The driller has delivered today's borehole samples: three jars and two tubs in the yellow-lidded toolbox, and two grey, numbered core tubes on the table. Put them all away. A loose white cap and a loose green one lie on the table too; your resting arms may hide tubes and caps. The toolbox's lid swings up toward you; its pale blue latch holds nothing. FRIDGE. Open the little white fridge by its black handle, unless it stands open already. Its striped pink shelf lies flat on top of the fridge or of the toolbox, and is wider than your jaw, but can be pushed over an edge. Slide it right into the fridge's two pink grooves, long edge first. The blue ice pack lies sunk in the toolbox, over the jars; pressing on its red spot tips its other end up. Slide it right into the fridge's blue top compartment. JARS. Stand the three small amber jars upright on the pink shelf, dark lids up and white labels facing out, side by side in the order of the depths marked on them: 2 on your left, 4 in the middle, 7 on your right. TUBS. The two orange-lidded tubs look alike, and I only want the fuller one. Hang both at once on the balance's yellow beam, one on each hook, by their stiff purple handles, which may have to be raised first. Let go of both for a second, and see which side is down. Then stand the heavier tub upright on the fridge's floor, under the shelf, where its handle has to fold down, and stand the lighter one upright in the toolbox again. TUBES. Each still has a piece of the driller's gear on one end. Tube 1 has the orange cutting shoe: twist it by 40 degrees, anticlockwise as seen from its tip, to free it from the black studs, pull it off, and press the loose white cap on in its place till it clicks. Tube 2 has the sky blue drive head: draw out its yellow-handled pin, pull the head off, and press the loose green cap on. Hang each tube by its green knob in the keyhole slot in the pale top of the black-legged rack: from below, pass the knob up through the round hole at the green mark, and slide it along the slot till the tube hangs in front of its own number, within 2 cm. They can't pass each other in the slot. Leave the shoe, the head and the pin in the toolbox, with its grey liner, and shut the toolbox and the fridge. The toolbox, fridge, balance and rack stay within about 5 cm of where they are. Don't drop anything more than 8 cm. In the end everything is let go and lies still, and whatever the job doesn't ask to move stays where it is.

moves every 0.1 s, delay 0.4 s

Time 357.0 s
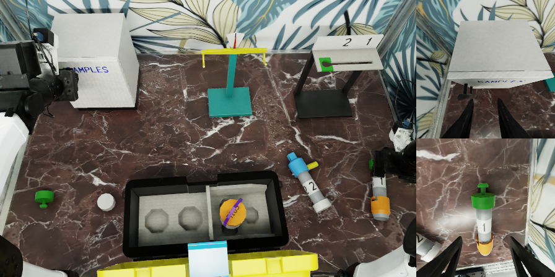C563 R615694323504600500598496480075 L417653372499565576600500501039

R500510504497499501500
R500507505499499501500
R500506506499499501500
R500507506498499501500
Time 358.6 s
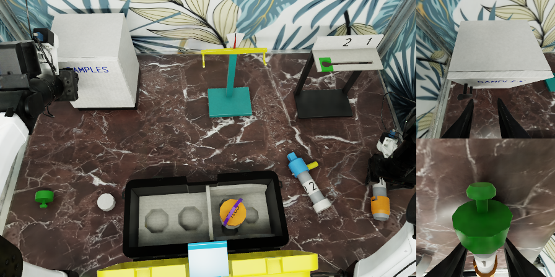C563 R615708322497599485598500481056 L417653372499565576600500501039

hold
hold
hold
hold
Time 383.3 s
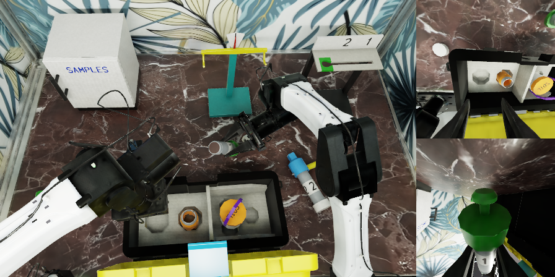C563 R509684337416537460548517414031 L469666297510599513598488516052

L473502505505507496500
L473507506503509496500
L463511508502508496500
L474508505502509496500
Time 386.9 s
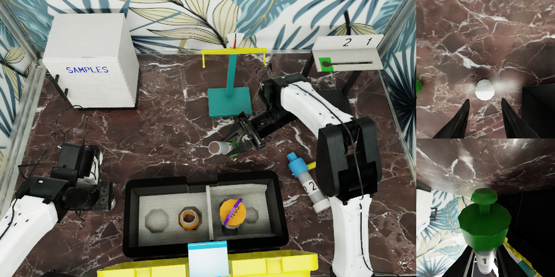C563 R509684337416537460548518414031 L433697311503596527600496501052

hold
L500507499496499500506
L499513499493499501506
L499519498489499502500
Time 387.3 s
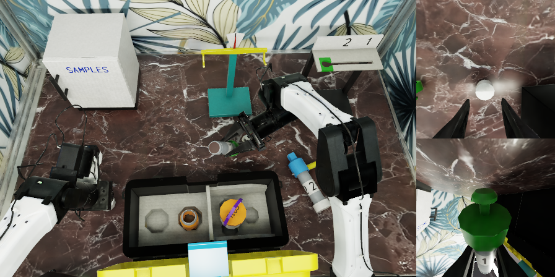C563 R509684337416537460548518414031 L433697311503596528600496500052

L499521499488500502500
L500512502493500501500
L501508505495499500500
L501506508496499500500
L501508507495499500500
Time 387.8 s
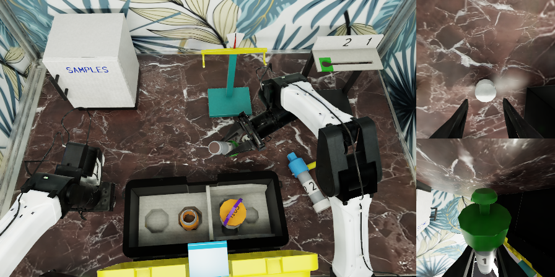C563 R509684337416537460548518414031 L433701310502598520600498501057

L501505506496500500500
L501504505496500500500
L501504506496500500500
L501506504495500500500
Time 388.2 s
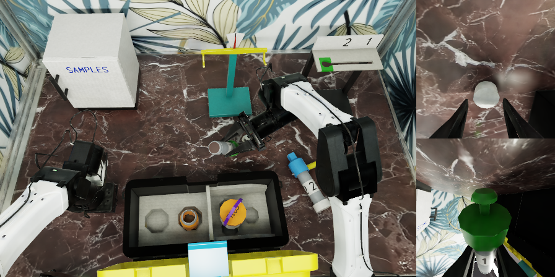C563 R509684337416537460548518414031 L433706309501599512600499501057

L501507503494500500500
L501505503496500500500
L501502504
L501500503
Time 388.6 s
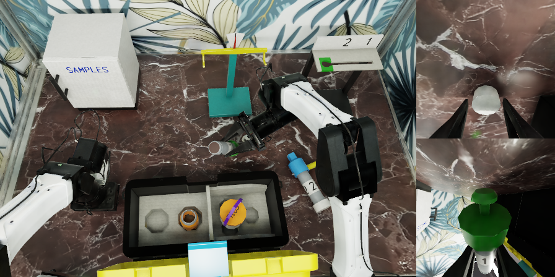C563 R509684337416537460548518414031 L433708310500600508600500501057

L501500503
L501500503
L501500503
L501499502
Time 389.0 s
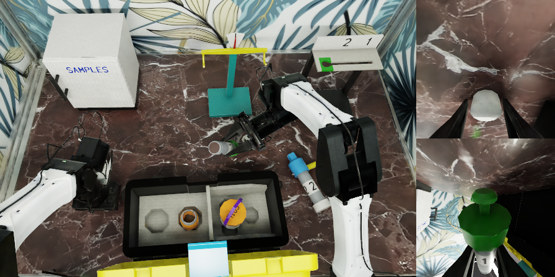C563 R509684337416537460548518414031 L433710310499600505600500501057

hold
hold
hold
hold
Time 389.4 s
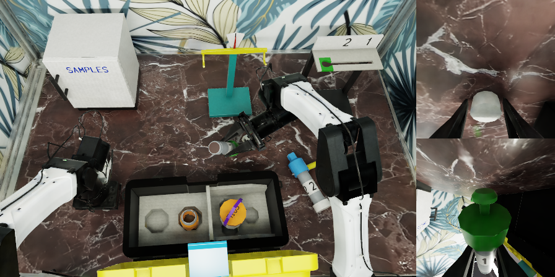C563 R509684337416537460548518414031 L433710311499600504600501501057

hold
L499500499499500500463
L499500499499500500463
L500500499499500500478
L500500500500499500478
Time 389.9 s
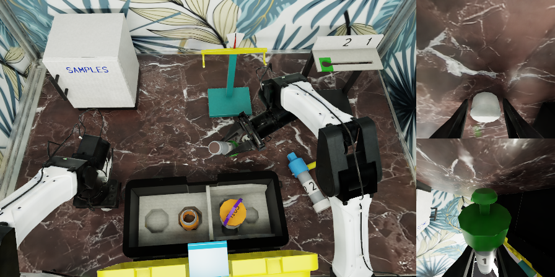C563 R509684337416537460548518414031 L433710311499600505600500501057

L500500500500499500478
hold
hold
L500490501505500499490
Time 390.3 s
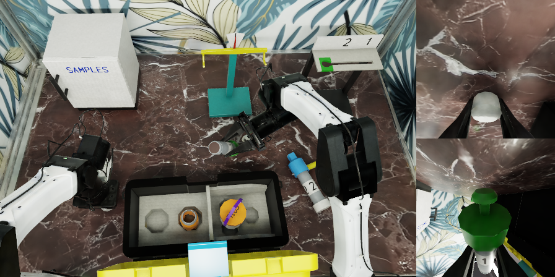C563 R509684337416537460548518414031 L433710311499600504600501500043

L500480501510500498490
L500459501508500499490
L499445498502499500490
L500439503499499497490
L500438509500499494490
L503449512505499490490
L507459515510500487490
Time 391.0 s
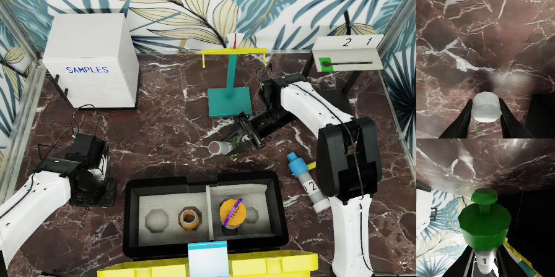C563 R509684337416537460548518414031 L433702312500599511600499501043

L524464517512502487490
L540461521513503488490
L554456524514503490490
L561457523512502490490
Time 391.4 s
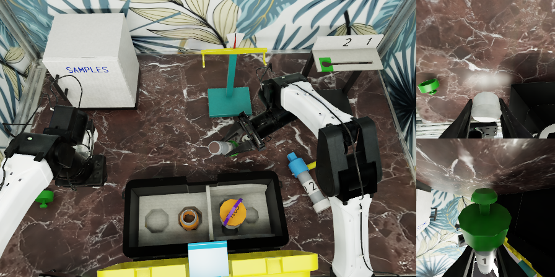C563 R509684337416537460548518414031 L433683319506598517600493504043

L555467518509500491490
L548476514506497492490
L543481512506496493490
L530485511506496495490
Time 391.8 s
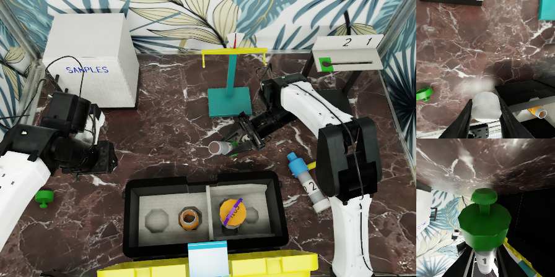C563 R509684337416537460548518414031 L444671325517595528599483497043

L531485510507496494490
L535485509507495493490
L543483510509496492490
L535485510508496493490
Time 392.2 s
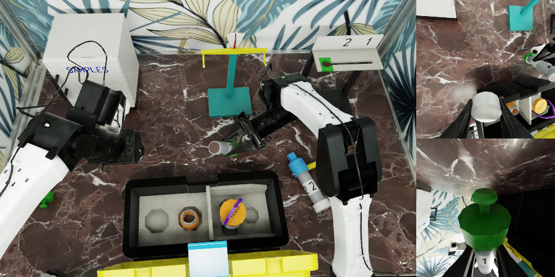C563 R509684337416537460548518414031 L460664328524592532597476494043

L534486509508495491490
L538487507508494490490
L546486505509494489490
L537488506508495491490
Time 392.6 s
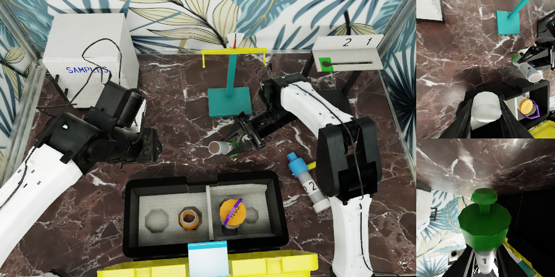C563 R509684337416537460548518414031 L470661327528590534596472494043

L536488507508494490490
L535488508508493490490
L538488506508494489490
L537488505507495490490
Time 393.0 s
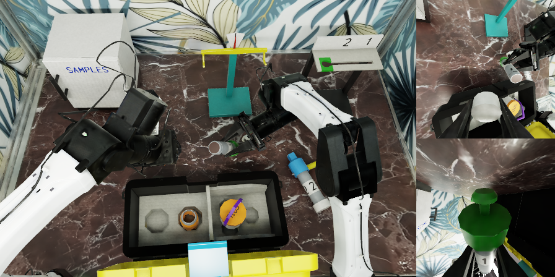C563 R509684337416537460548518414031 L482660326534586538594466495043

L526489508507495491490
L520493511506495494490
L517496512505496496490
L516500512504497497490
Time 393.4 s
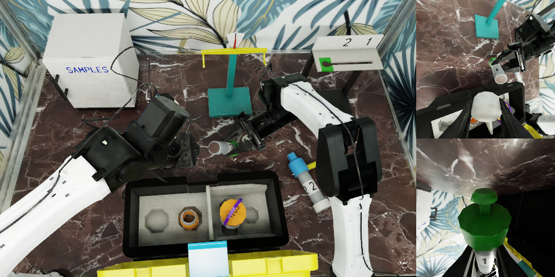C563 R509684337416537460548518414031 L491659325538583541592460497043

L515499511504498497490
L514496510504498497490
L514495509504499497490
L515495509504499497490
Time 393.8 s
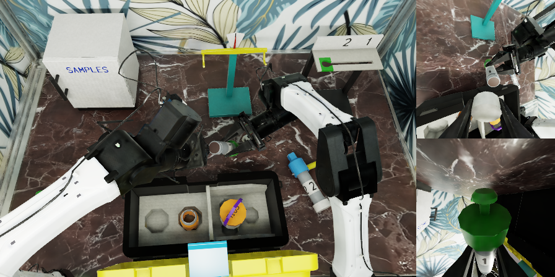C563 R509684337416537460548518414031 L496660326539582543591458499043

L514497509504499497490
L512495508504499497490
L510493507505499497490
L509491506505499497490
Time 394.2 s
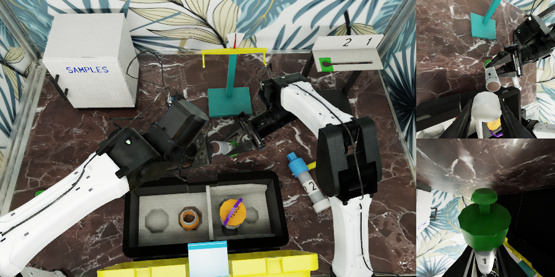C563 R509684337416537460548518414031 L498662327538583542591458501043

L509490506505499497490
L509490506505499497490
L508491505505499497490
L507493504504499497490
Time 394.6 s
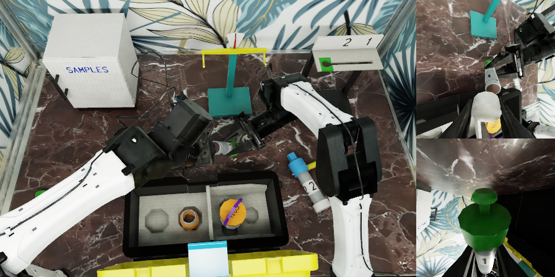C563 R509684337416537460548518414031 L499664328537583541591459501043

L504496504503499498490
L502497503
L500499501
hold
hold
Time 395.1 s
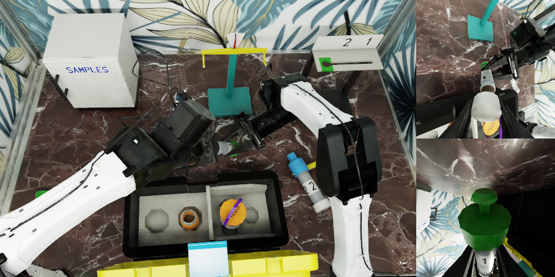C563 R509684337416537460548518414031 L501662329538581544590457500043

hold
L499501498
L499501498
hold
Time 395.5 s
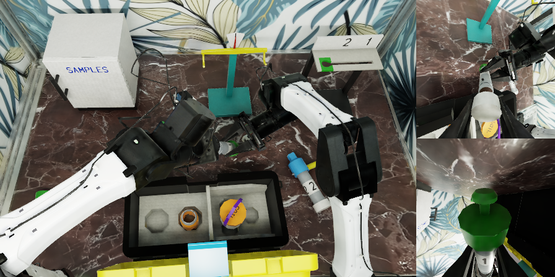C563 R509684337416537460548518414031 L501661330539580546590456500043

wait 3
L501504500499501501490
L502508501
L503510503498500502490
L505513504497501503490
L505512504497501502490
L504507503
L504504504499500501490
L505505505
L507508507498500501490
L508509508
L508508509498500501490
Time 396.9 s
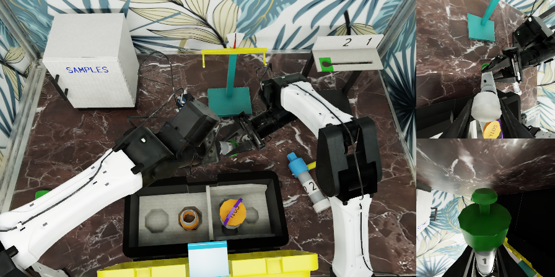C563 R509684337416537460548518414031 L502665330537582544591458501043

L508509508
R499499498 L508512509498500502490
R498498498 L508515508497500502490
R497497497 L508517509497500503490
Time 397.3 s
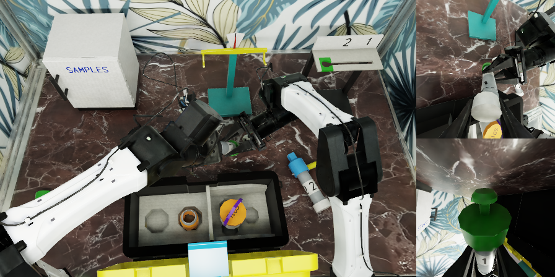C563 R509684338416537460548518414031 L502667331536583543592460502043

R496497496 L508520509497500503490
R497497497 L504516506497500503490
R499497499 L502509505
R498497499 L502508505
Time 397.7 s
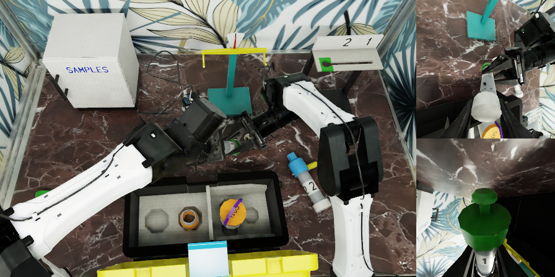C563 R510685338416539461548519414031 L504668332535583542592460502043

R499497499 L502508504
R499497499 L502509504
R499497499 L503509504
R499497499 L501505502
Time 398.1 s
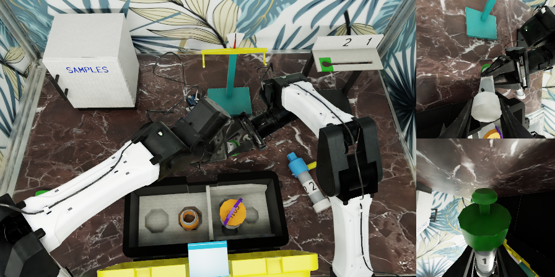C563 R509685338417539461549518415031 L505670333534584541592461502043

R498497498 L500502499500501500490
R497497498 L497499497
R497497498 L496495495501501499490
R497497498 L496496495
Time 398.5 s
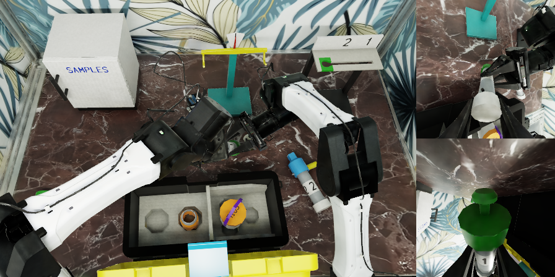C563 R510685338416538461548518414031 L506670333534585541592462502043

R497498498 L496496496
R498499499 L496498496
L496499497
L497499497
